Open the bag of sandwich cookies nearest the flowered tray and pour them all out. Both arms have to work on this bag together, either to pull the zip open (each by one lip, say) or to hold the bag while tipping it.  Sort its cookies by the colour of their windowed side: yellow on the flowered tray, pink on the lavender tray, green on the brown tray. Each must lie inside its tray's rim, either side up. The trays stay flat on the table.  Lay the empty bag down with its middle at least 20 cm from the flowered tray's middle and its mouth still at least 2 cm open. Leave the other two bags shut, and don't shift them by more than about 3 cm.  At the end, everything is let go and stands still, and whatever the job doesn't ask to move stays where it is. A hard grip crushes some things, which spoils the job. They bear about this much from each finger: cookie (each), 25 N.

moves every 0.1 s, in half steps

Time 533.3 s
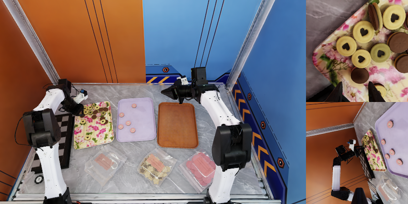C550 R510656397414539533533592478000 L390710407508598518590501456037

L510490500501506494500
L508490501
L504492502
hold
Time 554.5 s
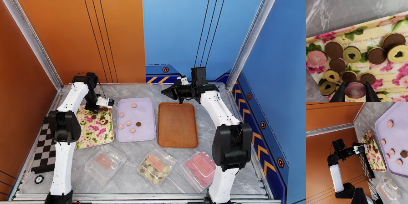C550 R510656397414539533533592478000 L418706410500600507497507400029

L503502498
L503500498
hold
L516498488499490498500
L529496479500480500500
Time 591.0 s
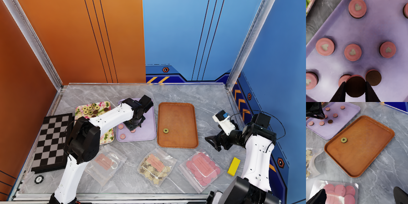C550 R567673353449564558575500567093 L473708384483593533576491565028

L585528457503518498500
L552544476503508498500
L516550495
L501550502
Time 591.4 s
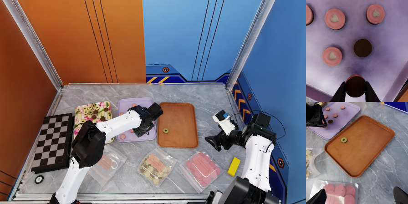C550 R567673353449564558575500567093 L482710378488593535580488559028

L501538504
L501532504
L500532503497500502509
L497532500495500504509
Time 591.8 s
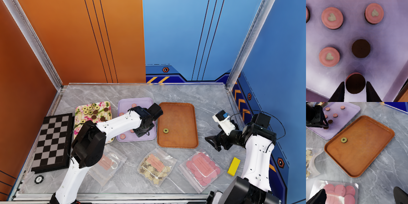C550 R567673353449564558575500567093 L483711379489592536579486559033

L497532500495500504506
L496528498
L497520500
L497508500
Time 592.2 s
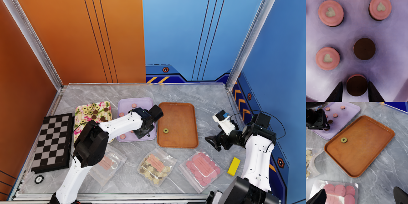C550 R567673353449564558575500567093 L482714379487593535580489559036

hold
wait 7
L500484500
L500470500
L500450500
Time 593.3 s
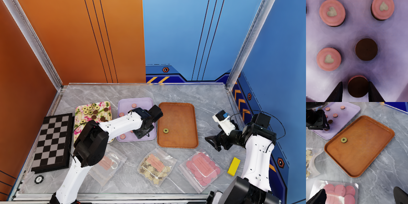C550 R567673353449564558575500567093 L482715378487593534580490560036

L502430503
L487434510
L468448514502498499500
L420460530499488498500
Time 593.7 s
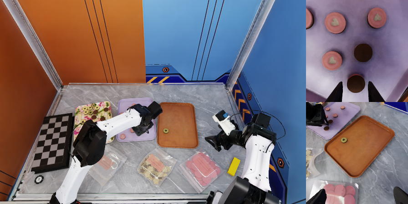C550 R567673353449564558575500567093 L480710380486593533579490561036

L383458544499478498500
L362456555498468497500
L357458559498464494500
L356464555497462492500
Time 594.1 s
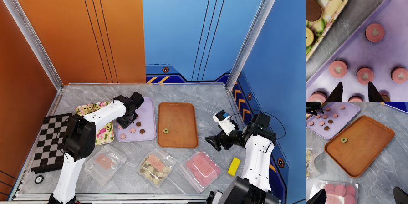C550 R567673353449564558575500567093 L456709390481594527565492576036

L356466555495460494500
L355464556495458494500
L355464563495456494500
L359486558491458494500
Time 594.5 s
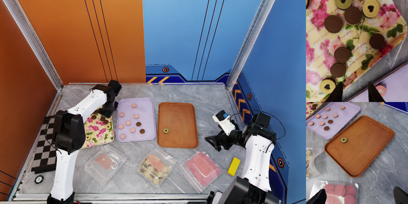C550 R567673353449564558575500567093 L431704402478595522544490589036

L365504546486460495500
L375520533485468496500
L387526529485474496500
L420526517489484498500
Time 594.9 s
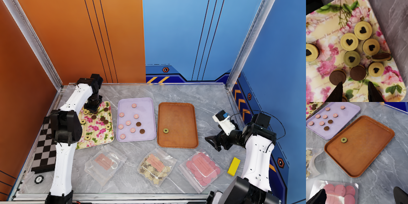C550 R567673353449564558575500567093 L408708411477596514525492597036

L449526508492494499500
L481516492492502499500
L502502496494506499500
L510498497497506500500
